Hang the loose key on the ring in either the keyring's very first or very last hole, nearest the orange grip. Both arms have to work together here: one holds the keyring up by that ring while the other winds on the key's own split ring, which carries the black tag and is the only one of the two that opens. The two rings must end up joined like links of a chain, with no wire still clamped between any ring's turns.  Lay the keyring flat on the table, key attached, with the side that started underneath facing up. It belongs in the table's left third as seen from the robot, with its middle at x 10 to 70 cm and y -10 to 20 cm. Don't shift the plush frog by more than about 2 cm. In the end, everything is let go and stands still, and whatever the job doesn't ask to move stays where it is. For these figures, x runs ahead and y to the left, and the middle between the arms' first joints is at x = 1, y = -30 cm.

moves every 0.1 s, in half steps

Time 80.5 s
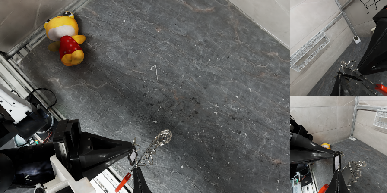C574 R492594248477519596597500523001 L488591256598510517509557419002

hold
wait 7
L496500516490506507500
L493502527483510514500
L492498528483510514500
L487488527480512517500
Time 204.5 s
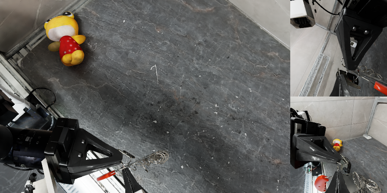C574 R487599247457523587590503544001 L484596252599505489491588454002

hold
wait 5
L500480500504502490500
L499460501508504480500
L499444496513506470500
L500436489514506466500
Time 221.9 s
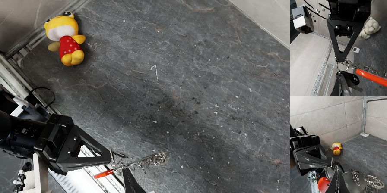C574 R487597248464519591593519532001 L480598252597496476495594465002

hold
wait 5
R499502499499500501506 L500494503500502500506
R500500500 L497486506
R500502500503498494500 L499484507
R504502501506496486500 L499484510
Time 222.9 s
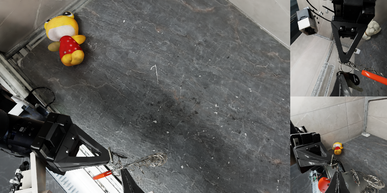C574 R486597247462519591592519534001 L479595252597495475496593464002

R506500503511494474500 L501494507
R507500504515490465500 L503500506
R506502503518488459500 L504504504
R506500503521486456500 L506504506
R504500501520484455500 L507502504
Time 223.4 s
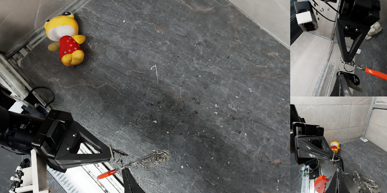C574 R487598248460519590591500541001 L480595253597495475496594465002

R503498503521484453500 L507502504
R501498501521482453500 L507500504
R501498501521482453500 L506498506
R503496503521482453500 L506496506
R501496501521482453500 L506496506
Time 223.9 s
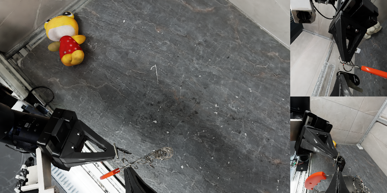C574 R488598248455519587583472549001 L481595254597496475495594466002

R500496503520482455500 L504494504
R500494503518484453500 L504494504
R500492503518484453500 L507498501
R501488504521484453500 L508504500
R503488503515488465500 L507502499
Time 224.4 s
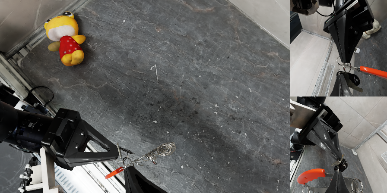C574 R489598248451522584564444552001 L483596254597497475494594466002

R501490501510492479500 L504504499
R500492500504496487500 L501510499
R501492501501500493500 L501514499
R503490503 L504522499
R503488503 L504526499
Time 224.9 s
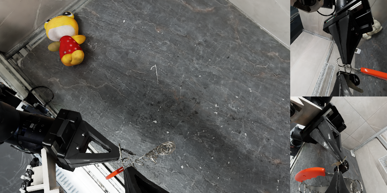C574 R488597248450523583559438553001 L483596253597496475495594466002

R504490504 L504526499
R504498504 L503522500
R504500504 L503522500
R503498503 L501520501
R503496503 L501518501
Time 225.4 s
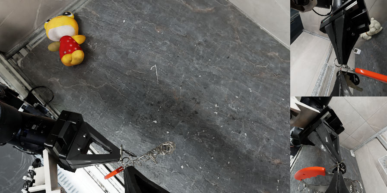C574 R488597248450524583558438553001 L483597253597495475496594465002

R503496503 L501518501
L501520501
L501518501
R499496499 L500514503
R499494499 L500512503
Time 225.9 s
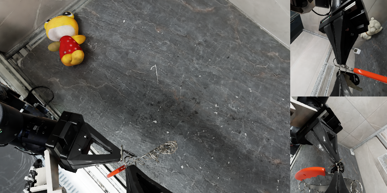C574 R489598249452525584559438552001 L483598253597494475496593465002

R499492499 L501510501
R497492497 L501510501
R497492497 L501508501
R499492499 L501508501
R499492499 L501508501
R499492499 L501508501
R496492499 L501508501
R499492499 L501508499
R499492499 L501508499
R500494500 L501508499
R499494499 L501508501
R496494499 L499508499
R497494497 L496508496
R499494499 L493508496
R500494500 L493508496
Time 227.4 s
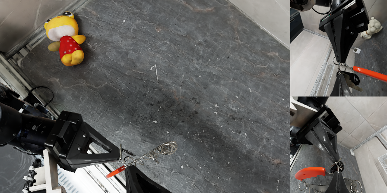C574 R489597248451525584558438553001 L483598253597495476496593464002

R500496500 L491508494
R500496503 L491508492
R503496503 L491508492
R504498504 L490508490
R504498504 L490508490
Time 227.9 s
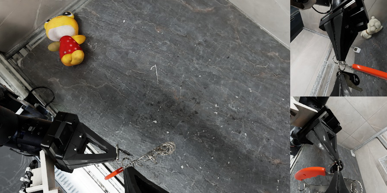C574 R488597248449524583558438554001 L482598253597495477497593464002

R504498504 L490508487
R506498506 L493510490
R506498506 L494510492
R506498506 L496510490
R506498506 L496510490
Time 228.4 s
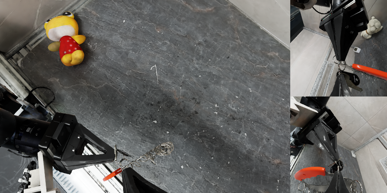C574 R488597248448524582557439554001 L481598253597495478497593463002

R506498506 L496510490
R506498506 L497510492
R509498506 L497508492
R509498506 L499508493
R509498506 L499508493
R509498506 L499508493
R507498504 L499508493
R507498504 L499508493
R507498504 L499508493
R507498504 L499508493
R507498504 L499508493
R507498504 L499506493
R507498504 L499506493
R507498504 L499506493
R506498503 L497506492
R506496503 L494508489
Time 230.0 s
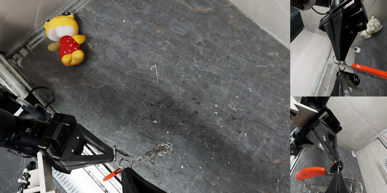C574 R487598248448525582557439554001 L481598253597495478497593464002

R506496503499506510500 L494506489
R504496501496510518500 L494506489
R504494501493514527500 L496504487
R504490501492516531500 L496498490
R503484500492516537500 L494494489499506499500
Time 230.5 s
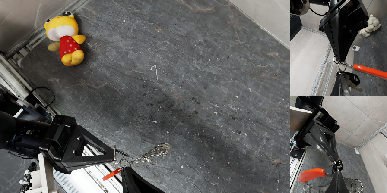C574 R487600248450526583564447555001 L481600253598497479496594465002

R503484500492516537500 L494492489499506499500
R501482499492518540500 L496492487499506499500
R503482497492518540500 L496492487499508499500
R503480497492518540500 L496490487497508497500
R501480499492516540500 L496490487497508497500
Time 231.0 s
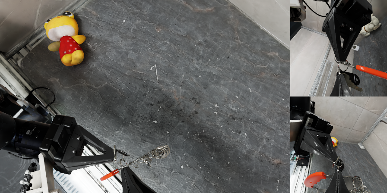C574 R487600248454524585580470552001 L480600253598497480495594465002

R500480497492516540500 L496490487497508497500
R500480497493518541500 L496490487497508497500
R500480497493518541500 L494490486497508497500
R500480497493516541500 L494490486497508497500
R500480497493516541500 L496490487497508497500
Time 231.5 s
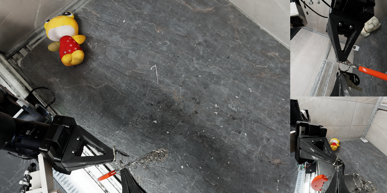C574 R486600247458523588589492545001 L480600253598497479495594465002

R501480499493516541500 L496490490497506497500
R501480499493516541500 L497490489497506497500
R499480499492516542500 L497490489497506497500
R499480499492516540500 L496490490497506497500
R499480499492516540500 L496490490497506497500
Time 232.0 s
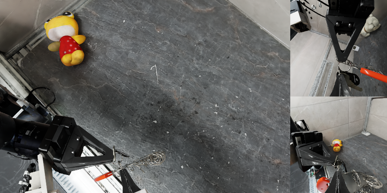C574 R486600247462523590592516535001 L480600252598497479495594465002

R500480500492516540500 L496490490499506499500
R500478500490516541500 L496490490497506497500
R500480500495512531500 L497492492499506499500
R501480501500510520500 L497492492499506499500
R501480501501506510500 L497490492499506499500
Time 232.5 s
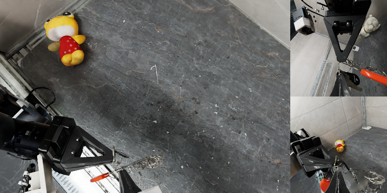C574 R486600247464522591590533527001 L480600252598497479495594465002

R501480501503504506500 L497490492497506497500
R501478501504502504500 L497490492497506497500
R501480501506502503500 L497490492497506497500
R501480501 L497490492497506497500
R501480501 L497490492497506497500
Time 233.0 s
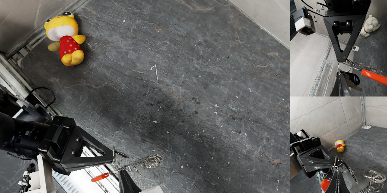C574 R486600247465522591590535526001 L480600252598497479495594465002

R501480501 L497490492497506497500
R501480501 L497492492499506499500
R501482501 L497492492
R501484501 L497494492
R503486500 L499496490
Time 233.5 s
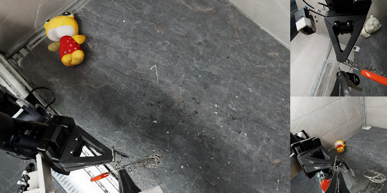C574 R486599247465522591590535526001 L480600252598496479496593465002

R503486500 L499496490
R503486500 L499496490
R503486500 L499496490
R503488500 L499496490
R503488500 L499498490
R503488500 L499498490
R503488500 L499498490
R503490500 L499498490
R501490501 L499498490
R503490500 L499498490
R503490500 L499500490
R501490501 L499500490
R501490501 L499500490
R501490501 L499500490
R501490501 L499500490
R501490501 L499500490
R501490501 L499500490503516497500
R501490501 L500500492504528493500
